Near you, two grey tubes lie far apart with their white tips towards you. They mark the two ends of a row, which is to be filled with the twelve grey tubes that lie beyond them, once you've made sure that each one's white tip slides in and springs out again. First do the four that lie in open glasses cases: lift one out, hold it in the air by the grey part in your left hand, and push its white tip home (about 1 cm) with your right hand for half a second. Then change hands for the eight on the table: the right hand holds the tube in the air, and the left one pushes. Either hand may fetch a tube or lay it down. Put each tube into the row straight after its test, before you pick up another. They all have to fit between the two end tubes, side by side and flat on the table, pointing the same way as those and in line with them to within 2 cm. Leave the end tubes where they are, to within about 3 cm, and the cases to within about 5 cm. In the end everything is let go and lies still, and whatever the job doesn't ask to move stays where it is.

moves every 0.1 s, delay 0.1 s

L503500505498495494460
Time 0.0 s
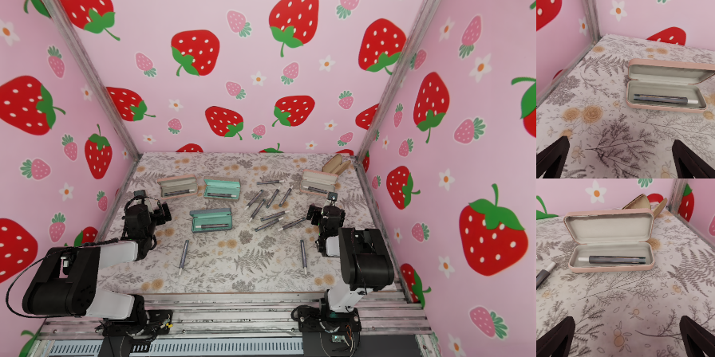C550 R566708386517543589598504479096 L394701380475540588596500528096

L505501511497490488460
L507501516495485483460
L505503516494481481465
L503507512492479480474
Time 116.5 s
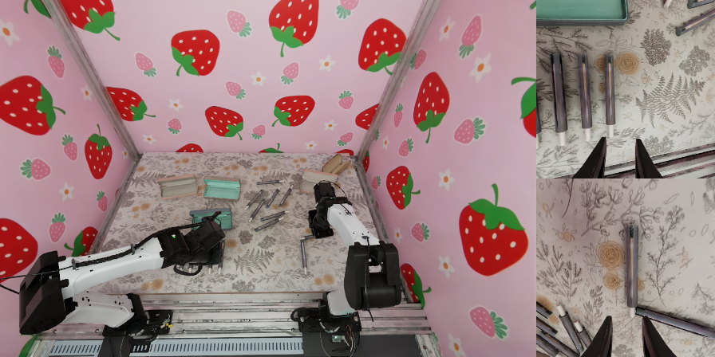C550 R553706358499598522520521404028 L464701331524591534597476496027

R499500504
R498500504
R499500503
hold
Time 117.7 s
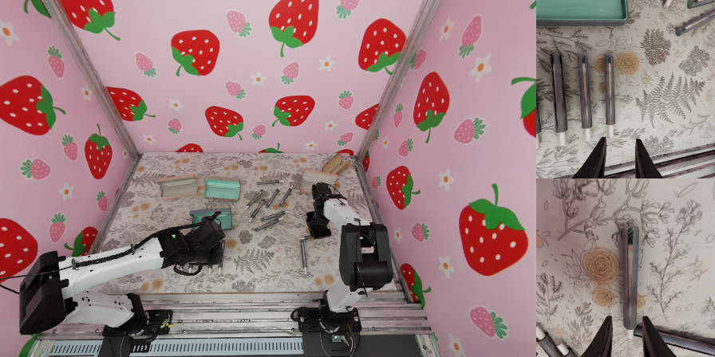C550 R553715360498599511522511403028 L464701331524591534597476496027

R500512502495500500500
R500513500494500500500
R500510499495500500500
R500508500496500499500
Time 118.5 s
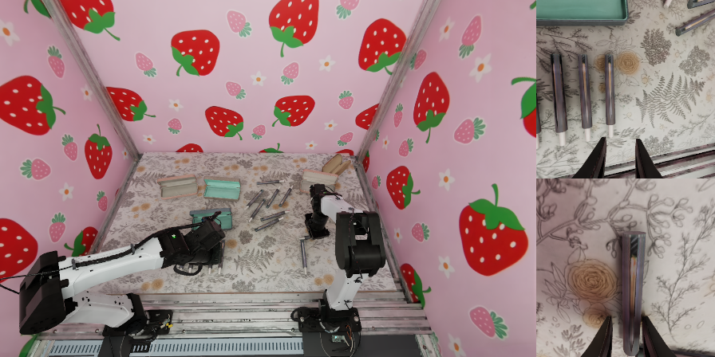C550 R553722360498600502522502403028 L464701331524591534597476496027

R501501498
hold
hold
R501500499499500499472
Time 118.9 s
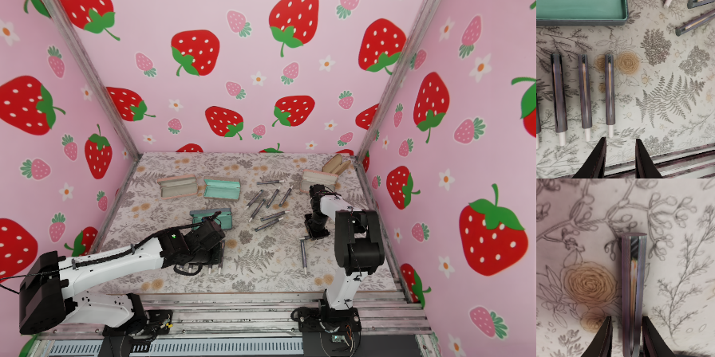C550 R553722361498600501522502403028 L464701331524591534597476496027

R501500498499500499472
R501500497498500500487
R501500497499500500487
R501500497499500500487
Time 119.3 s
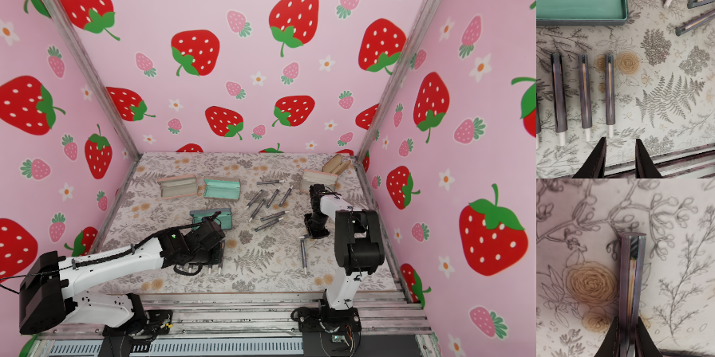C550 R553722361498600501522501403014 L464701331524591534597476496027

hold
hold
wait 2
R500489499504500500490 L506499504507504498479
R500477500509500500490 L512497508514509496479
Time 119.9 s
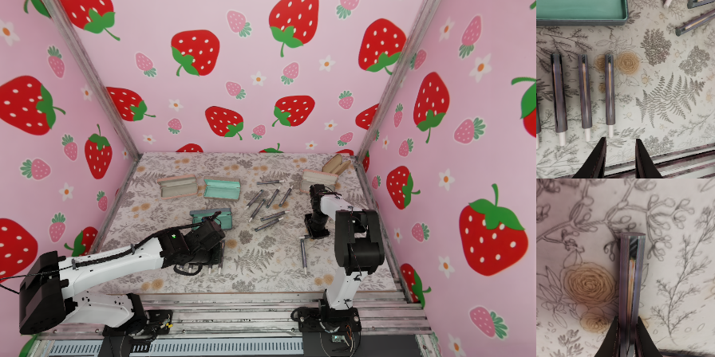C550 R553722360498600500522501403014 L464701331524591534597476496022

R498466500510498501490 L516496511520512495490
R496459500510497501490 L517494515524513494500
R485464499504494502490 L519491518526513493500
R475467500500491503490 L521488520528514492500
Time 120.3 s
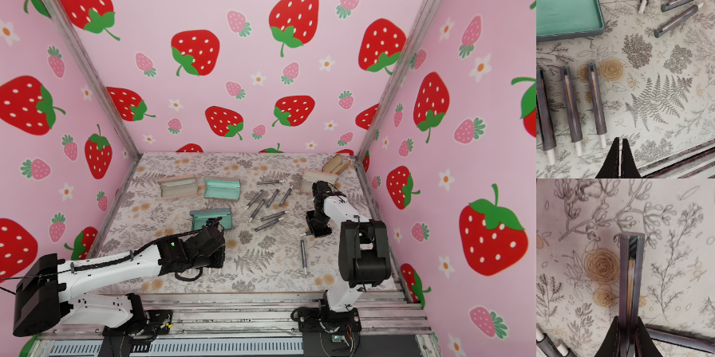C550 R553713360498600508523509403014 L468702331532585542595474480003

R464472501498489504490 L523487521529514491500
R458478498497488505490 L524484521529514490500
R456487495495488505490 L525482521529514490500
R456493494493489505490 L525480520530514489500
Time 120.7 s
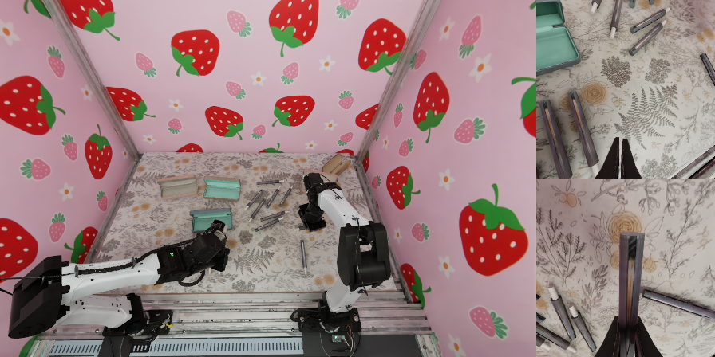C550 R544705361494600508534509406014 L474702335544572554588475460003

R455495495493490504490 L526479520530514489500
R454493496494491505490 L525481519529514490500
R454492497495492505490 L525481518529515490500
R454492497494492505490 L526480516529516489500
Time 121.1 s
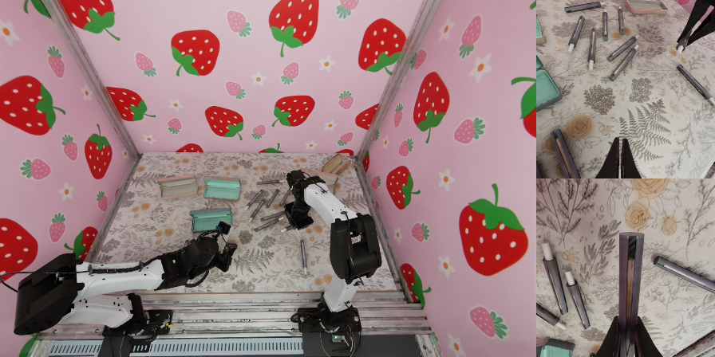C550 R530703361491600501546505411014 L480701339557555561579482442003

R468495497495495504490 L519480513522512490500
R470496496495496504490 L518478511521511489500
R473497494495496503490 L516477509520511489500
R471496496496496503490 L514482508519511490500
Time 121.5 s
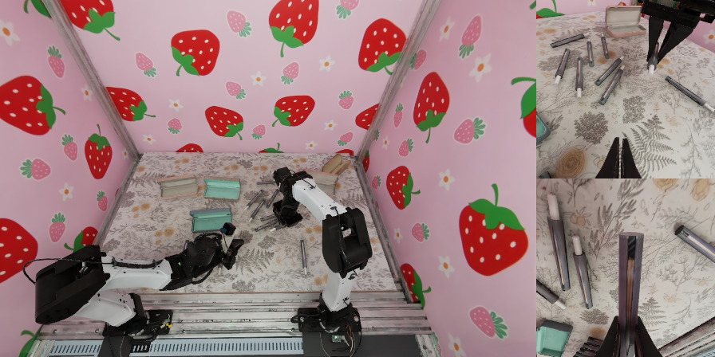C550 R521701361489599496553503415014 L486699343567540562571490430003

R475497496497497503490 L509486505515508492500
R480497496497498503490 L510485505513507492500
R482497497497498503490 L510485505511506493500
R481498498497498503490 L509489506509505494500
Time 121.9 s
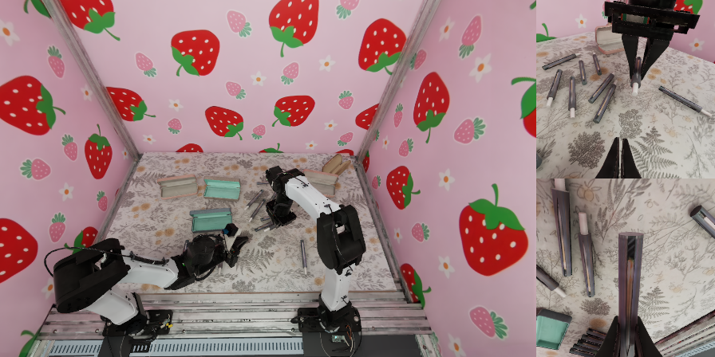C550 R515700360487599493557501418014 L490698345574529561564496424003

R481498497498498502490 L509489506508504494500
R483498496498498502490 L510487507508504494500
R484498497498498502490 L510486508508504494500
R484498498498498502490 L509486508508503494500
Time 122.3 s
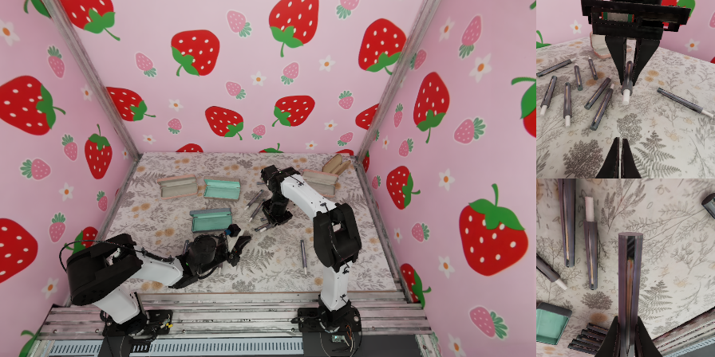C550 R511700360487599491559501419014 L492699346576527559562498422003

R485499498498499502490 L507488506507503494500
R488499497498499502490 L505489504506502495500
R490499497 L503489503505502495500
R492499497 L502488503504501495500
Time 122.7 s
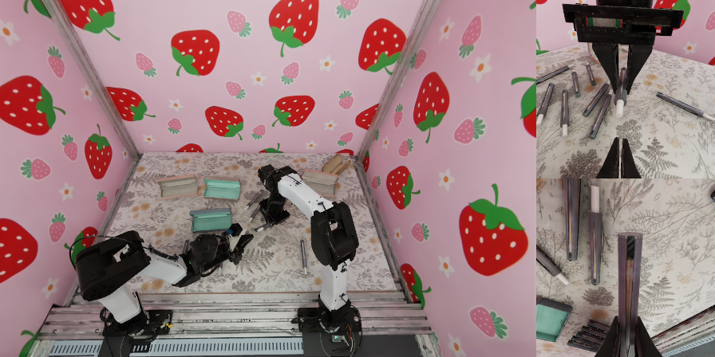C550 R509700360486599490560500420014 L494698347577524559560500420003

R492500498 L501489503504501495500
R492500498 L500491503503501496500
R492500498 L500492503503501496500
R493500498 L500493502503500497500
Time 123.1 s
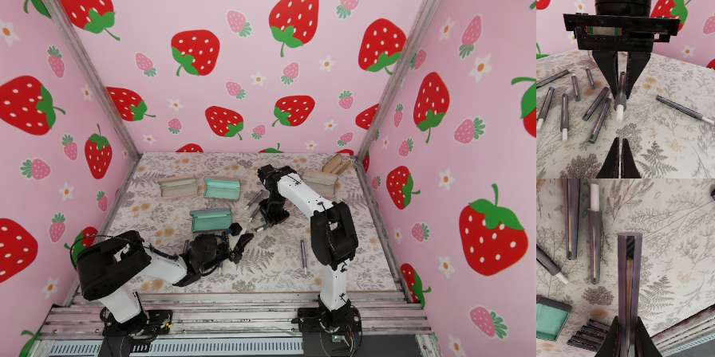C550 R509700360486599490561500421014 L494697347578521559560500420003

R496500499 L501495500
L500497499
hold
L500502499
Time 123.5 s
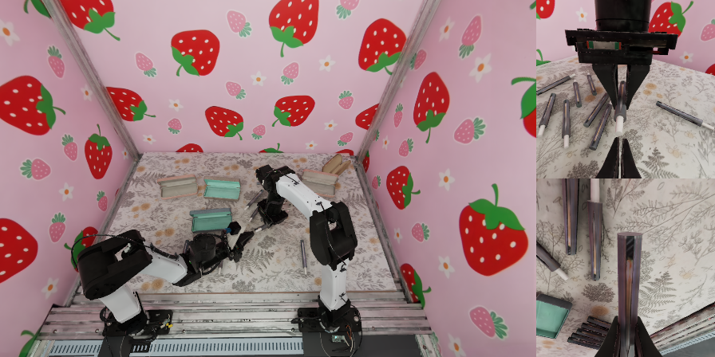C550 R507700359485598489561500420014 L494695348579518559560500420003

L500503499
L499503499
L499503500
L499503500
L499503500
L499503500
L499503500
L500504502
L501505504499500501500
L504505506
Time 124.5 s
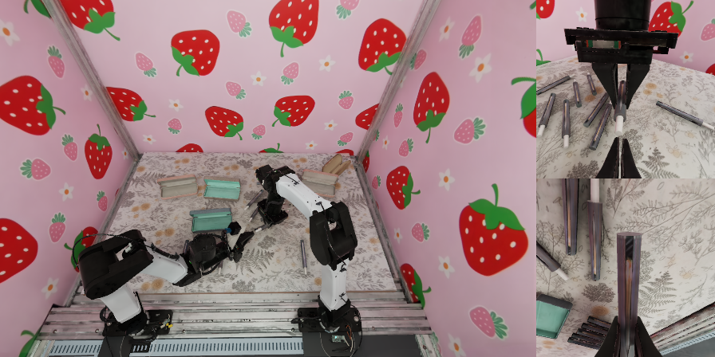C550 R507700359485598489560500420014 L494696348579518559560500420003

L507501507
L508497509
L509494509
L512496511
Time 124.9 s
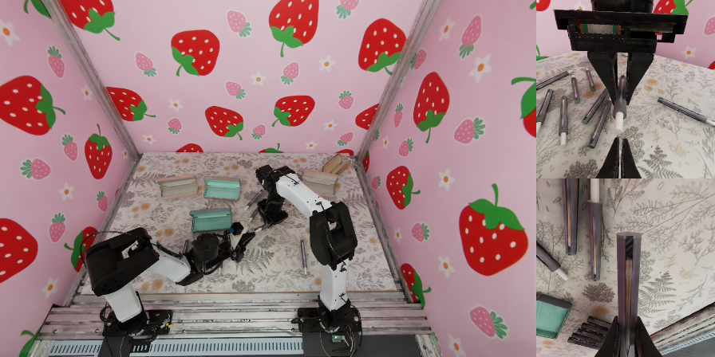C550 R507700359485598489560500420014 L495698349578520559560500420003

L514498512
L514499512
R498499499 L513497511
R496498498 L512497510
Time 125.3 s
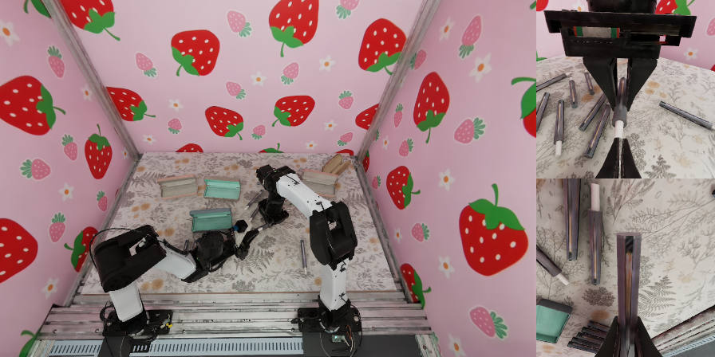C550 R509700360487599490560500420014 L499699352578520559560500420003

R495498497 L511496510
R494498497499499503490 L511496510
R493498496498499503490 L512496510
R492498495498499503490 L512496509
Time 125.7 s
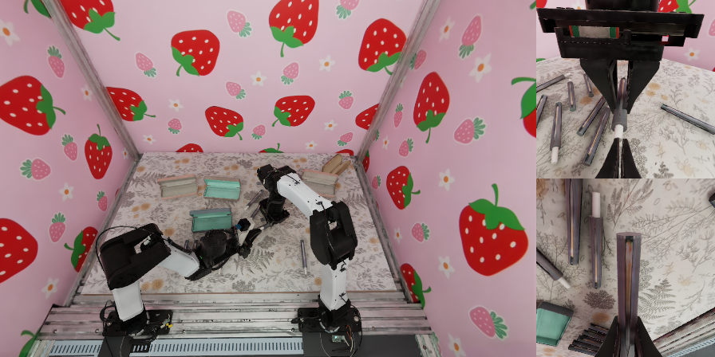C550 R510700361489599491560500420014 L501699353578520559560500420003

R491498493498499504490 L510496508
R490498492497499505490 L508496506
R489498491497499505490 L508495505
R489498491496499505490 L508495505
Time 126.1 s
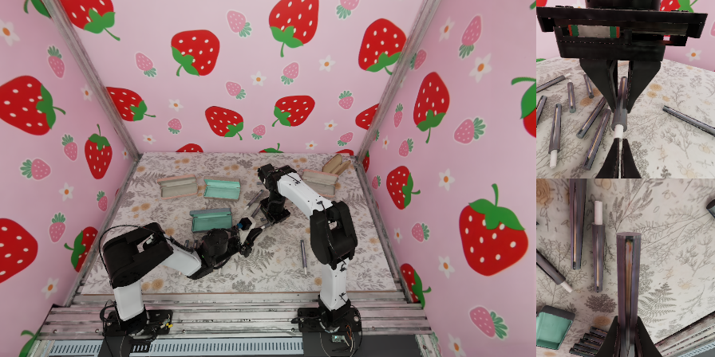C550 R510700362490599493559500419014 L502700354578520559561500420003

R489498490496499505490 L508495505
R489498490496498505490 L508495505
R489498490496498505490 L507495505
R489498490496498505490 L508495505
R489498490496499505490 L508495505
R489498490496499505490 L508495505
R489498490496499505490 L508495505
R488498490496498505490 L507495505
R488498490496498505490 L507495505
R488498490496498505490 L496493495
R489498490496499505490 L484490486
R489498490496499505490 L473488478
R492498493497499504490 L478489482
R500499498 L488491490
R509500504502501497490 L496494496
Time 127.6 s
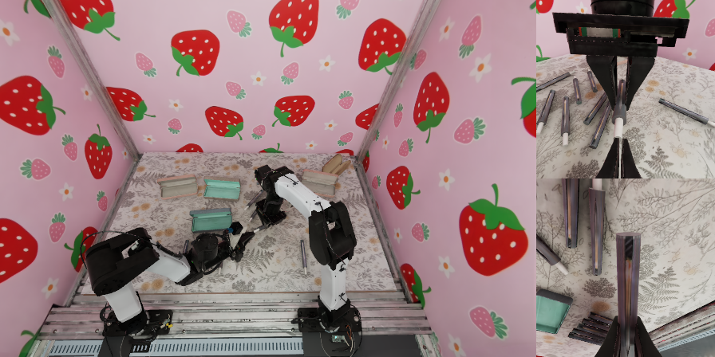C550 R505700359482598487561501421014 L495698349578520559561500420003

R510500505502501496490 L497495496
R511501505502501496490 L496494496
R510501505503501495490 L496492496
R517504497505493495490 L496490496
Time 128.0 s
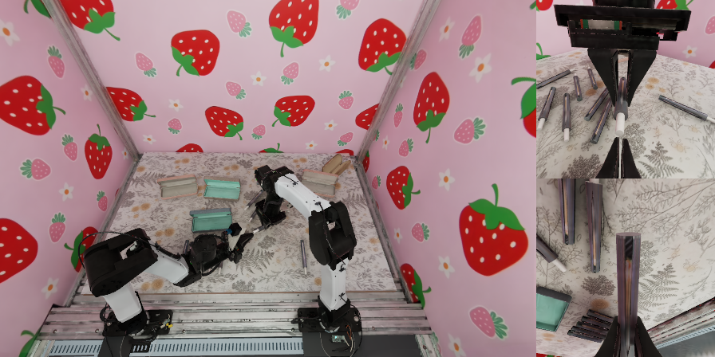C550 R505699358482597486561500421014 L493699348578521559561500420003

R525508490506485495490 L496490496
R532511482507478496490 L496491496
R533509482508474497490 L496492496
R531509484510472498490 L496492496
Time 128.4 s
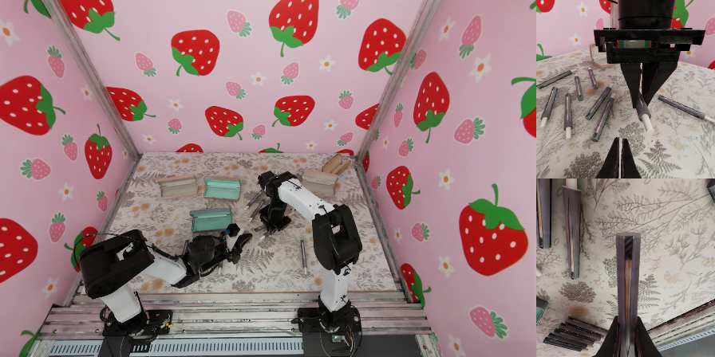C550 R511702353487598485571499429014 L492698347578520559561500420003

R530510486510470498490 L496492496
R530512485510470498490 L496492496
R530512486510470497490 L496492496
R529513486510470497490 L496493496
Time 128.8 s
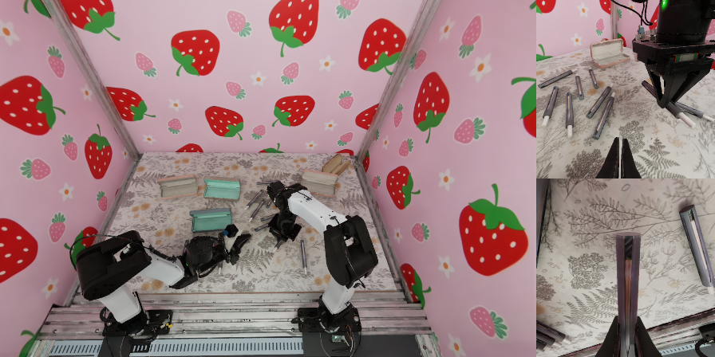C550 R520705345492599488587501450014 L491698347578520559561500420003

R528514487510469497490 L496492496
R528518488510469498490 L496492496
R525519491509471498490 L496493496
R518515496508478498490 L497494497
